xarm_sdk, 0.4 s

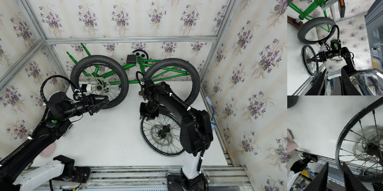R 276 -65 168, -8 34 -94, -2 -94 -34, 36. L 255 112 339, 49 -87 -1, -18 -11 98, 34. Camera -156 -99 840, 67 5 -74, 8 -100 0
right.set_servo_cartesian([275.5, -64.9, 167.7, -159.9, 4.8, 0.5])
right.set_gripper_position(320)
left.set_servo_cartesian([255.0, 112.3, 339.3, 90.5, -12.3, 29.2])
left.set_gripper_position(304)

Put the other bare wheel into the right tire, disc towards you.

right.set_servo_cartesian([274.4, -68.4, 160.5, -161.3, 8.3, -0.5])
right.set_gripper_position(314)
left.set_gripper_position(312)
